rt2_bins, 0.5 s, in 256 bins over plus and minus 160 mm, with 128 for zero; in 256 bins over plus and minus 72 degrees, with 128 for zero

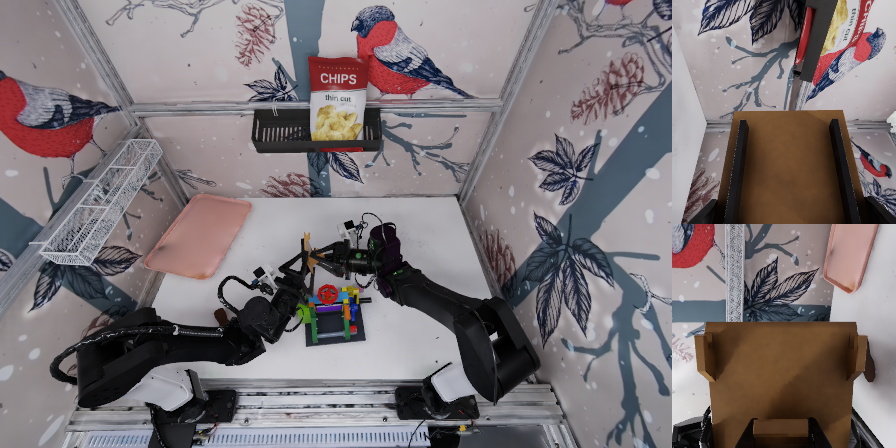R 291 -6 251, 19 97 -12, 6 -14 -99, 22. L 276 16 247, 89 -44 12, -7 13 99, 78. Camera -127 -58 881, 64 0 -77, -1 -100 -1

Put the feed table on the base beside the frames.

0 127 129 128 128 128 129 168 128 128 127 128 128 128 157
